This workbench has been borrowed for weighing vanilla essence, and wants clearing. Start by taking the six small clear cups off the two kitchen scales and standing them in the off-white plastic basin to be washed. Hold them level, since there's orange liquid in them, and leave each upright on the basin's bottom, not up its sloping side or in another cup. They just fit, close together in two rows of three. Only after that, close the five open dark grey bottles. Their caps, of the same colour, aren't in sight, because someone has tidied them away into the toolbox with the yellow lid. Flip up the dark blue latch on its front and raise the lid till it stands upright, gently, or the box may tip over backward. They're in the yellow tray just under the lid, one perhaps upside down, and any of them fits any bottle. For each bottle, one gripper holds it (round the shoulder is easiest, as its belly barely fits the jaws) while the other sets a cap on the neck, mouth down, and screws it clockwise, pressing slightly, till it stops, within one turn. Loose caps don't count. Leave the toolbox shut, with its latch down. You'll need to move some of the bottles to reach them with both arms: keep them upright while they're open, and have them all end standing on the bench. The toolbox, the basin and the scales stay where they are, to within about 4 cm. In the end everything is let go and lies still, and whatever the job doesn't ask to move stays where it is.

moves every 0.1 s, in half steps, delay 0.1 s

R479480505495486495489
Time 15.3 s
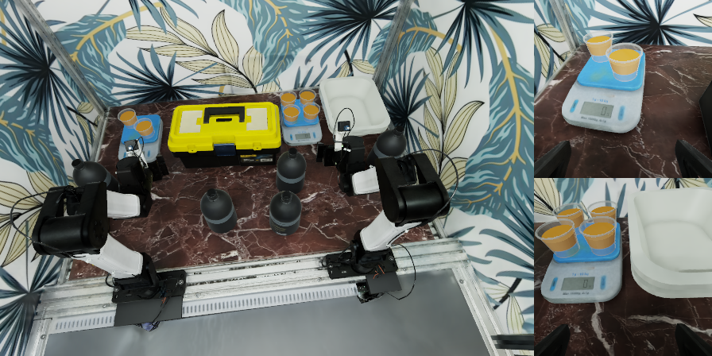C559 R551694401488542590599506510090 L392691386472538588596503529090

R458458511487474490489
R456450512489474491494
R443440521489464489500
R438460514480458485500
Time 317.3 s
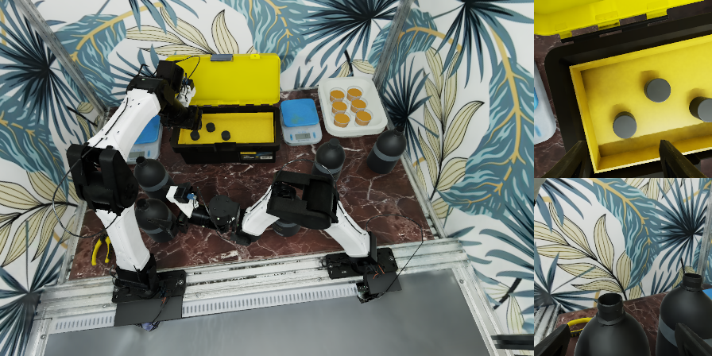C559 R422669334404484521521502598089 L434672405508592538598500481062

R488488482503494506500 L500510502494496501500
R490488485503496506500 L500510502496496501500
R490490485503496506500 L500508502496496501500
R490492485503496504500 L502510502496496501500
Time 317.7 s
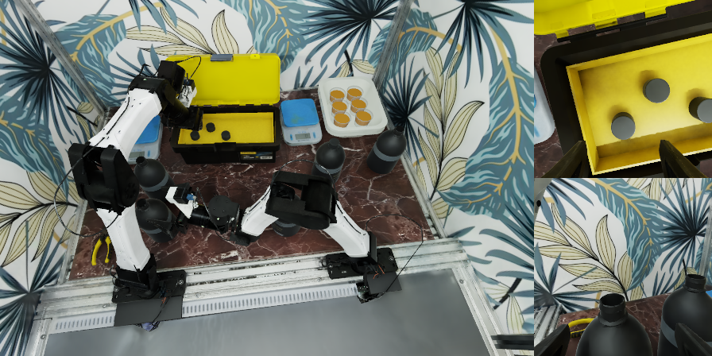C559 R421669333404483520520502598089 L434672405508592538598500481062

R492494487 L502508502
R495498489 L500506502
R499500496 L496502499
hold
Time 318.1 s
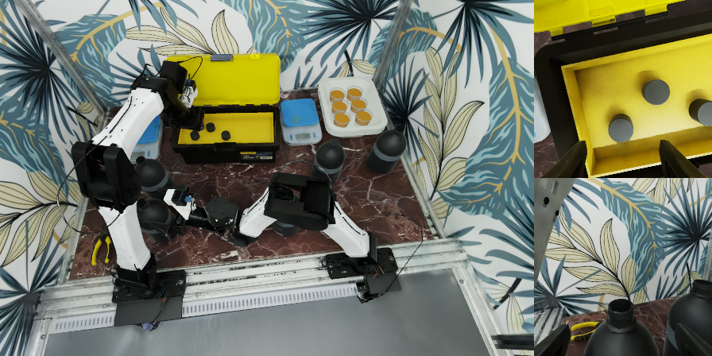C559 R420668331404481518519501598089 L434674405507593536598499482062

hold
hold
hold
hold
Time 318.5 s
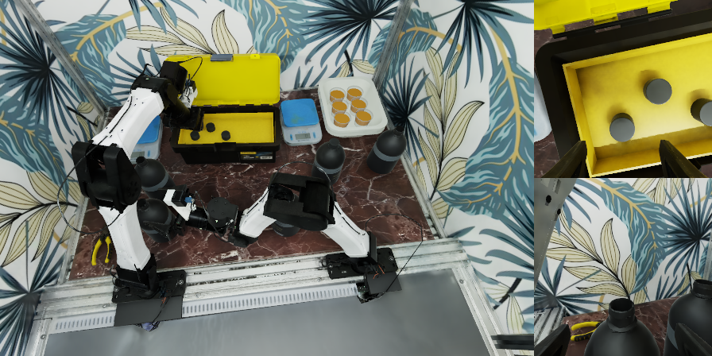C559 R420668331404481518519501598089 L434674405506593536599500483062

R486520502 L499516504500500500494
R475536505 L499530506500500500494
R469548506 L501542506500500500488
R481538504 L499542504498500500488
R486522502 L501542504498500500491
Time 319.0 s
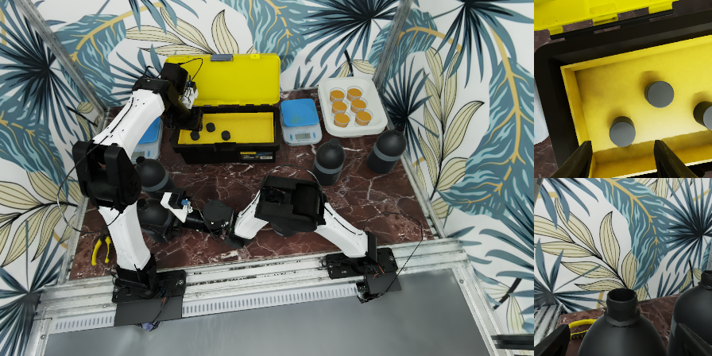C559 R416676332403483518519501598089 L434676405506593536599500483047

R488508502 L501536506
R483508504 L501538504
R488516502 L500536502
R490520503 L500534502
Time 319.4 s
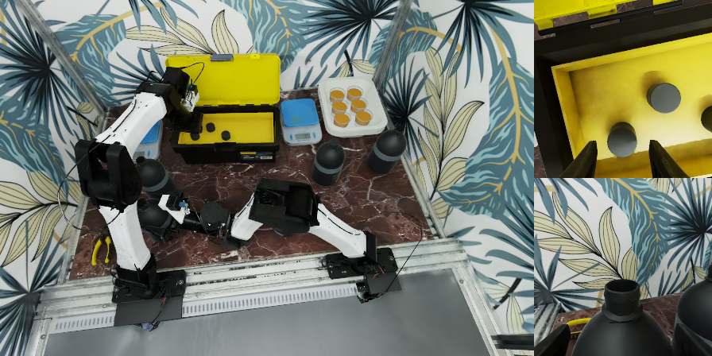C559 R414677332404481518519501598089 L434679406507593536599500483044

R492516503 L500532500
R490514503 L502534500
R490514501 L502534500
R494510501 L500530500
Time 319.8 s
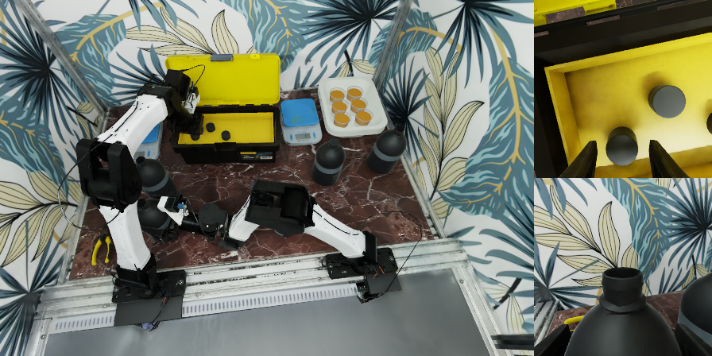C559 R412679333404481519519501598089 L434681407507593537599500483044

R496510499 L500526498
R498510500 L500522498
R498510500 L501522496
R498510500 L501522496
